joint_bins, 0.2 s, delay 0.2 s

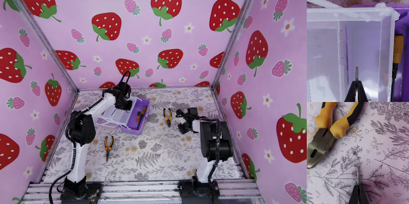R joints 0 101 46 -8 -15 -26, 367 -268 14, 44 24 -86, 48 -88 0, 3. L joints -24 132 117 -55 -2 -8, 484 98 90, 31 -9 -95, -27 -96 0, 3. Camera -121 -100 900, 63 2 -78, -2 -100 -3

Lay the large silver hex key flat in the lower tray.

128 128 128 128 128 128 0 128 128 127 129 128 128 0
